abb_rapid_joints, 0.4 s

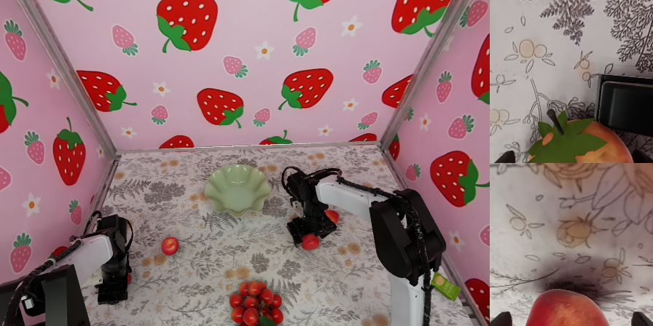R joints 24 118 83 -64 -1 7, 310 -163 30, -15 -5 -99, 29 -96 0, 86. L joints 13 89 43 -46 -20 -90, 201 413 26, -10 32 -94, 97 23 -2, 82. Camera -48 43 804, 67 -2 -75, -4 -100 -2
T_ROB_R: MoveAbsJ [24.2,118.2,83.1,-63.9,-1.0,6.8], vmax, fine, tool0;
T_ROB_R: g_MoveTo 86.0;
T_ROB_L: MoveAbsJ [13.4,88.6,42.9,-45.6,-20.2,-89.6], vmax, fine, tool0;
T_ROB_L: g_MoveTo 82.2;

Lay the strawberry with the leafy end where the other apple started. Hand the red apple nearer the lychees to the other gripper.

T_ROB_R: MoveAbsJ [24.5,118.3,81.6,-63.7,-1.0,6.6], vmax, fine, tool0;
T_ROB_R: g_MoveTo 61.7;
T_ROB_L: MoveAbsJ [13.5,89.8,43.3,-44.0,-20.2,-88.4], vmax, fine, tool0;
T_ROB_L: g_MoveTo 57.9;
